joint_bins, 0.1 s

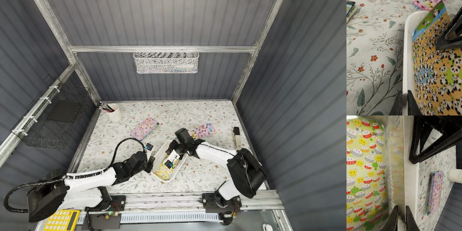R joints 38 86 46 -13 -24 -104, 241 -23 88, 17 67 -72, 42 61 67, 11. L joints -55 70 23 4 -12 -19, 213 66 65, 59 -47 -66, -55 -83 11, 6. Camera -126 -47 876, 64 -1 -77, -2 -100 0

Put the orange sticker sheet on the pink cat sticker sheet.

127 126 127 125 128 127 0 128 128 128 128 128 129 0
